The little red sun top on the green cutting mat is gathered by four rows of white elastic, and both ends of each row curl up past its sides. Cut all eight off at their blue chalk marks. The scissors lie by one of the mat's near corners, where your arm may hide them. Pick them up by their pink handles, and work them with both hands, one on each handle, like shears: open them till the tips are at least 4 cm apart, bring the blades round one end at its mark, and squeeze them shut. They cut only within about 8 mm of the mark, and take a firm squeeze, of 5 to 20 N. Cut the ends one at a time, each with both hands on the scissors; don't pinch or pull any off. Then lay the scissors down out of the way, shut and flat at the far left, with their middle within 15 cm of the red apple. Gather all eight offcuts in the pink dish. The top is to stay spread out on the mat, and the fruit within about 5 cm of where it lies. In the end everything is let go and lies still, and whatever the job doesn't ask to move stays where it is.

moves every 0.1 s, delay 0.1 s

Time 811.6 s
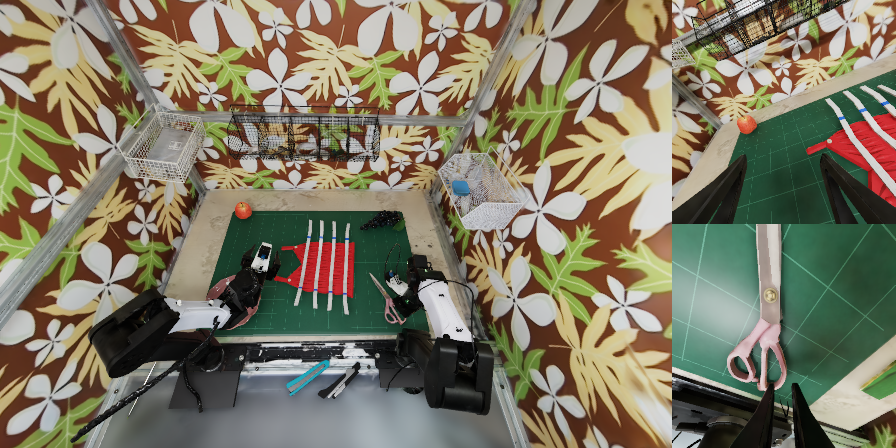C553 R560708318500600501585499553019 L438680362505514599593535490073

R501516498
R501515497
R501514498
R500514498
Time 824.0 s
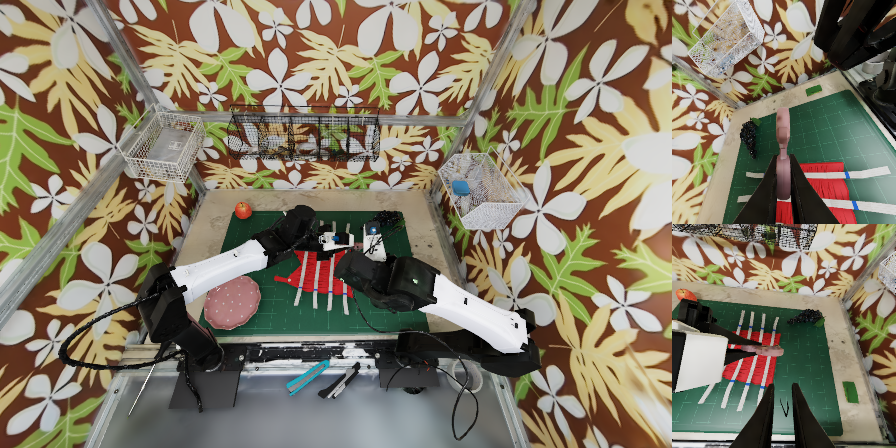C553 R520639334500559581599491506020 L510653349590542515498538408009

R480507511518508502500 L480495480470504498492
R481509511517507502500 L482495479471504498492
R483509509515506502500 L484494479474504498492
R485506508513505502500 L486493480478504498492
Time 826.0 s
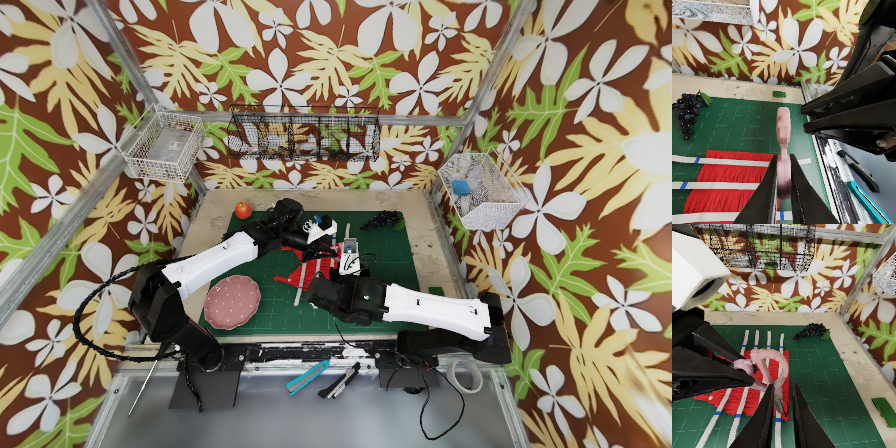C553 R509649338506538592600494496020 L500654342591541489496482402009

L499502499
L500504500
L500504501
L500503501
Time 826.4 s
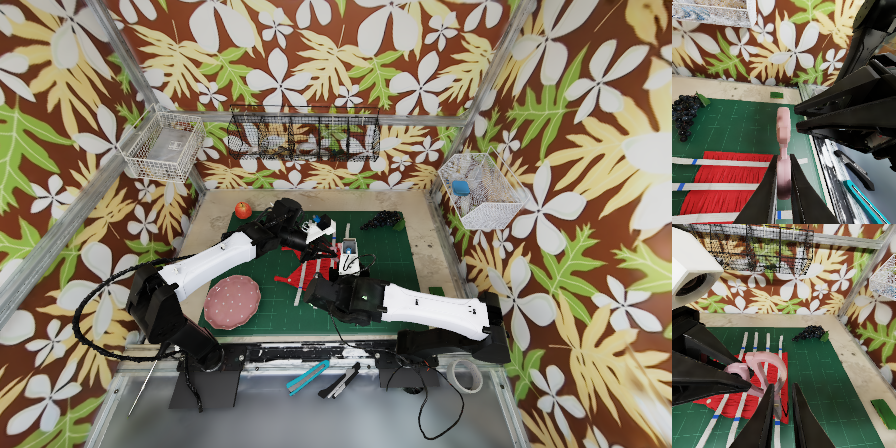C553 R509649338507536593600493495020 L500653341591540488495481402009

L500503501
L501503501
L501503501
L500503501
L500503501
L500503501
L501503501
L500503501
L500503501
L500503501
L501502501
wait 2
R499499500499500501500
R499498500
R499500504
R498501508
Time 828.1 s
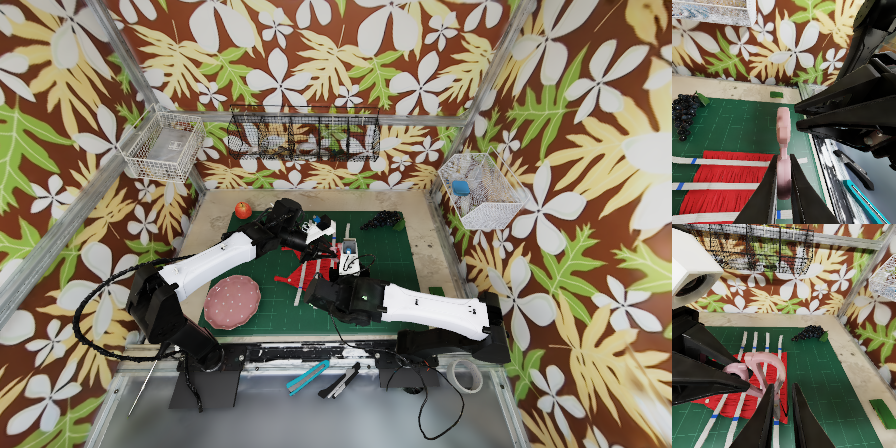C553 R509649338507537593600492495020 L500653341591541488495481402009

R498501509
R499502509
R499500509
R499500510499500503500
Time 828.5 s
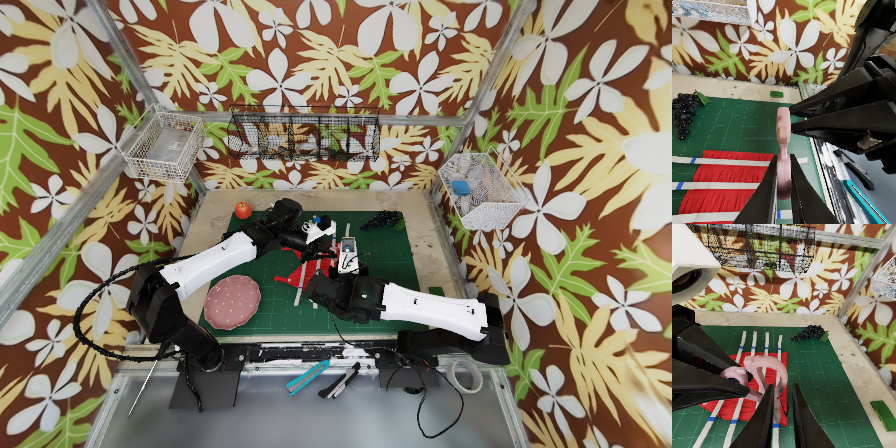C553 R509651340508537592599491495020 L500654342590541488496480402009

R499499510500500504500
R498499510500499504500
R498498507500499503500
R497496504500499503500
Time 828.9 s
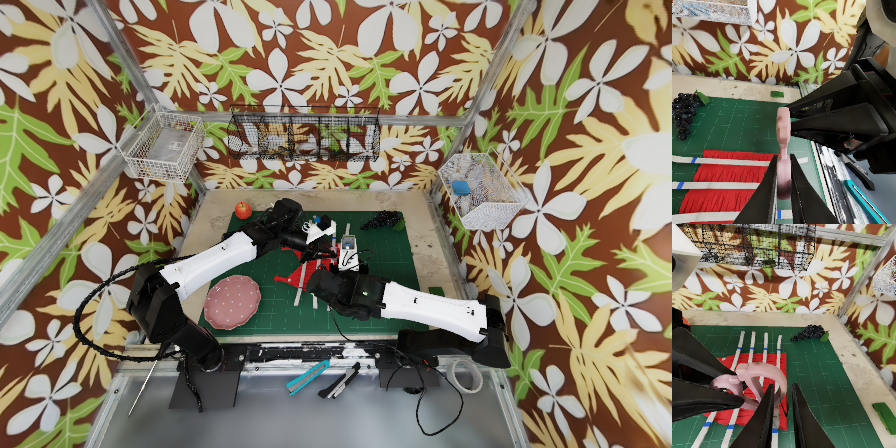C553 R509652342508538592599491495020 L500654342590541488496481402009

R497495502500499504500
R498495502500499504500
R498495502500500504500
R498495502501500504500
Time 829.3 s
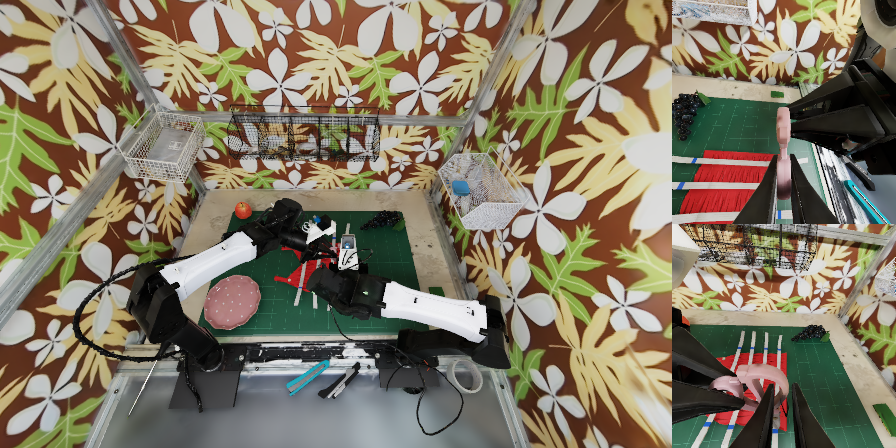C553 R509652342508538592600491496020 L500654342591541488496481402009

R499495502501500503500
R499495502
R500496501
R499498501
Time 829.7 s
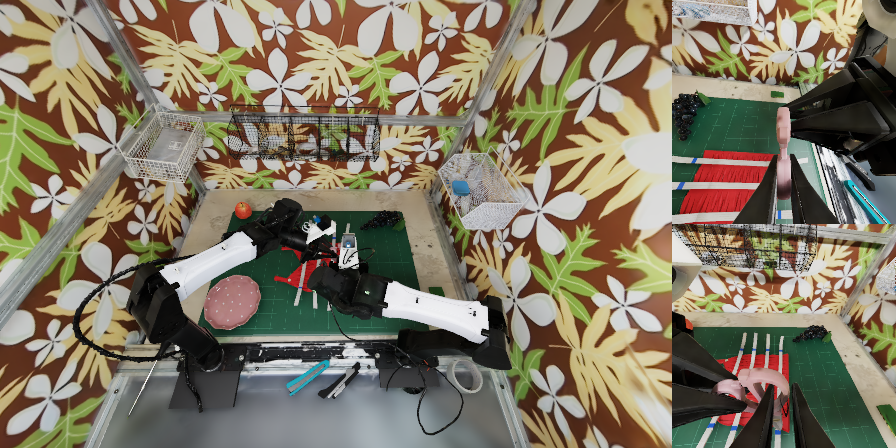C553 R509651343507538592600494495020 L500654342591541488496481402009

hold
hold
R500499501
R500500502
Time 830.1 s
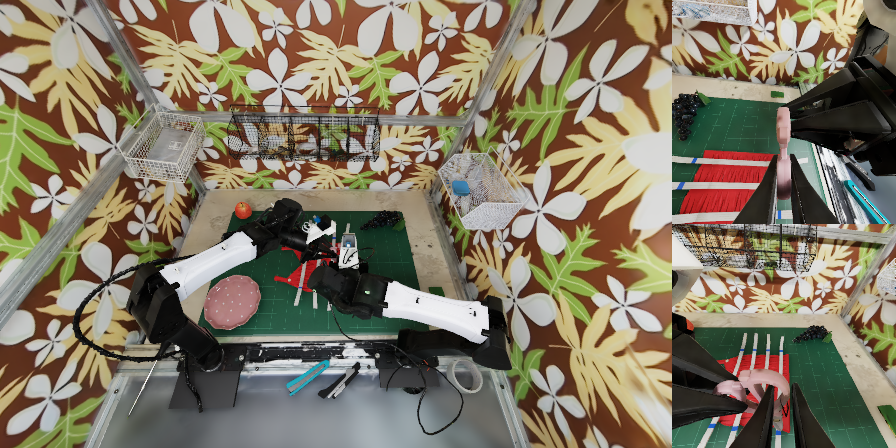C553 R508651343507538592600494496020 L500654342591541488496481402009

R500500502500500500481
R500500501500500500481
R500501501500500500493
R500500500500500501493
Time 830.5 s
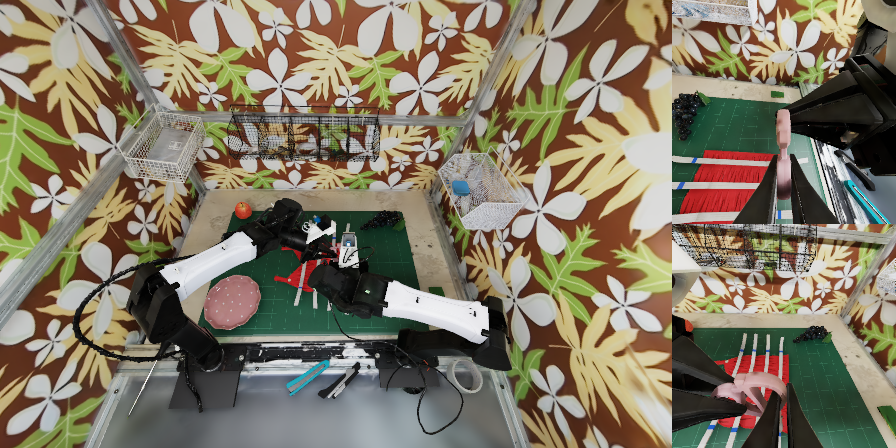C553 R509651343507538592600494495009 L500654342591541488496481402009

R500500500500500501493
R505504498500501507493 L500503498500500497492
R511508495501502513493 L499507497500499495492
R515513494501503518493 L499511496500499493492
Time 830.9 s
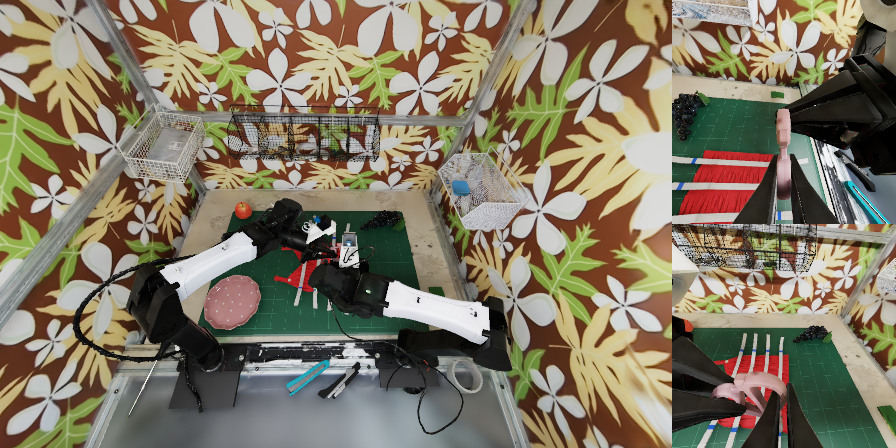C553 R509652343506538592600496495009 L500654342591540488496480402009

R516513494502503520493 L498510494500499493492
R516513495502504521493 L497509494501498493492
R516516494502504522493 L498510494501498494492
R515518493502503522493 L498512494500499494492
